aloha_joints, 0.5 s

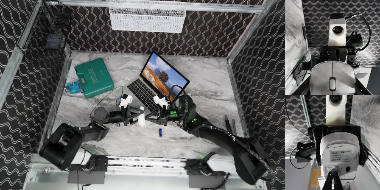R joints 38 75 36 27 -58 81, 183 13 225, -11 99 -12, -4 -12 -99, 5. L joints -28 81 16 76 56 -100, 203 42 210, 10 -99 10, 0 10 100, 57. Camera -110 44 989, 47 -1 -88, 3 -100 2
[-0.495, 1.414, 0.274, 1.329, 0.975, -1.737, 0.62, 0.661, 1.313, 0.621, 0.463, -1.012, 1.420, 0.05]

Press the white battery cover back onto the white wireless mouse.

[-0.494, 1.416, 0.271, 1.338, 0.975, -1.745, 0.51, 0.703, 1.338, 0.629, 0.501, -0.948, 1.412, 0.03]
